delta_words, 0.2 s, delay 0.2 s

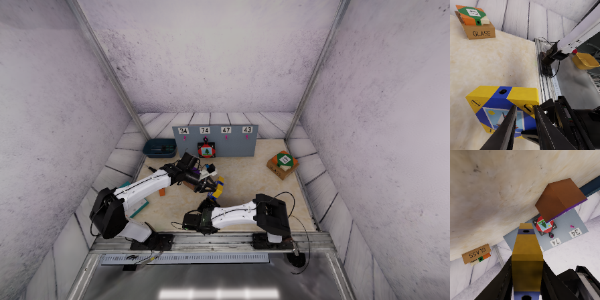R -78 759 317, -1 52 85, -82 -49 29, 30. L -60 687 349, 83 53 -16, 2 -31 -95, 25. Camera 893, 0 75 66, 100 0 0

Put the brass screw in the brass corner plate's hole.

R left 1 tipaway 0 close 30 L left 34 up 13 away 2 tipnear 3 tipleft 1 open 3
